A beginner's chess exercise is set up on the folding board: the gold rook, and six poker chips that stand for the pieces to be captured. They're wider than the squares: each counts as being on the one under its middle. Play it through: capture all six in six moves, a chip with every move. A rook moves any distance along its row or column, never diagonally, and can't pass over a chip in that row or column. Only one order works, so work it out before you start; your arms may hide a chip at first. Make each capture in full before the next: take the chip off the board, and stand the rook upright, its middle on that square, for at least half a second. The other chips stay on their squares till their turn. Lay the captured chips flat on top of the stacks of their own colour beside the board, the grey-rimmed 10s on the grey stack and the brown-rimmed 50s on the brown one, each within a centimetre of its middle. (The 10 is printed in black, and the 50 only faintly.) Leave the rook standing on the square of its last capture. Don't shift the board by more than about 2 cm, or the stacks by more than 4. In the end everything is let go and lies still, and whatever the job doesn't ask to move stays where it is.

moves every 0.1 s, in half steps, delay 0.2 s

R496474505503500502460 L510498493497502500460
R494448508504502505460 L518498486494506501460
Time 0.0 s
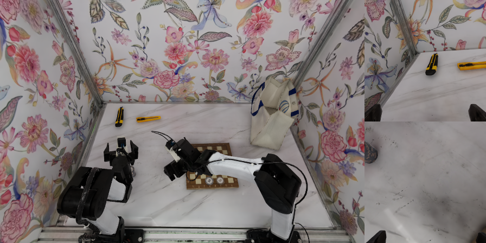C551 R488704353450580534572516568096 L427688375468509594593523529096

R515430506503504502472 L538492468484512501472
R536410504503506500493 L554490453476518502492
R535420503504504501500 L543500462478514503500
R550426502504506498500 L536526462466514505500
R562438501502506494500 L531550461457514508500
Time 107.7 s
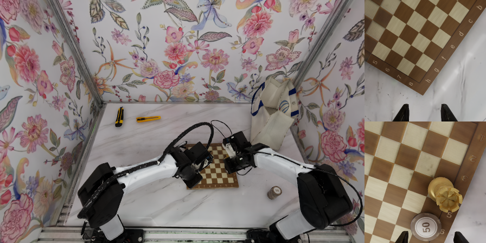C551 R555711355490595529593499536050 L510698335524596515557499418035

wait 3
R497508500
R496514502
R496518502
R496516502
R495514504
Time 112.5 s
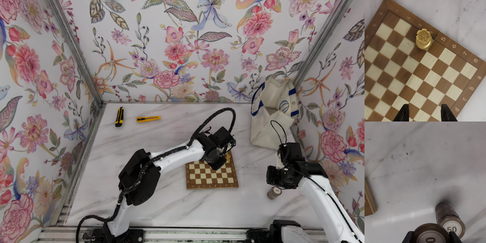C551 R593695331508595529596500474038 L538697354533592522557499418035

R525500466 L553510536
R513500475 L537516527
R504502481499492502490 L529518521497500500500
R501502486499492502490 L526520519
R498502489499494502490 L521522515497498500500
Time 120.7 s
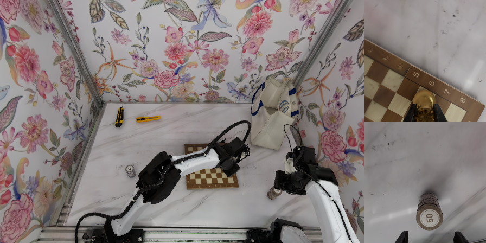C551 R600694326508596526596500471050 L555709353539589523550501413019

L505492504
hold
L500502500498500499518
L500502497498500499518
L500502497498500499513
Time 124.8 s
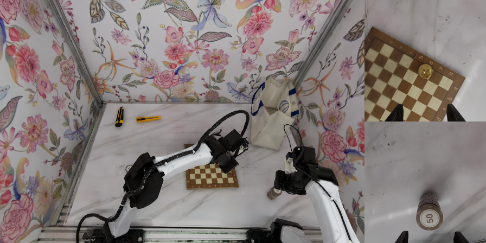C551 R600694326508596527596500471050 L548691349540588525550501414048

hold
hold
hold
hold
hold
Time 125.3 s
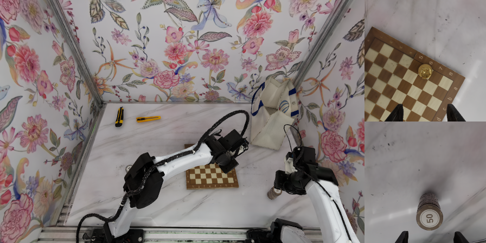C551 R600694326508596527596500471050 L548691349540588525550501414048

done
